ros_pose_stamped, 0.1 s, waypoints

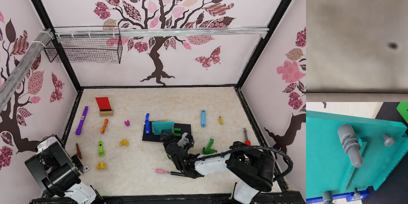R 294 -12 86, 88 28 -38, -29 -31 -90, 89. L 143 436 24, -21 -16 -96, 63 -78 -1, 47. Camera -126 64 894, 64 -1 -77, -3 -100 0
right_pose: {position: {x: 0.2944, y: -0.0118, z: 0.0862}, orientation: {x: -0.718, y: 0.418, z: -0.373, w: 0.413}}
right_gripper: {position: 0.0892}
left_pose: {position: {x: 0.1425, y: 0.4363, z: 0.0241}, orientation: {x: 0.934, y: 0.332, z: -0.127, w: 0.042}}
left_gripper: {position: 0.0475}

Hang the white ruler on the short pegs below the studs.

right_pose: {position: {x: 0.2942, y: -0.0120, z: 0.0857}, orientation: {x: -0.719, y: 0.418, z: -0.372, w: 0.413}}
left_pose: {position: {x: 0.1433, y: 0.4361, z: 0.0242}, orientation: {x: 0.935, y: 0.328, z: -0.130, w: 0.044}}
left_gripper: {position: 0.0438}
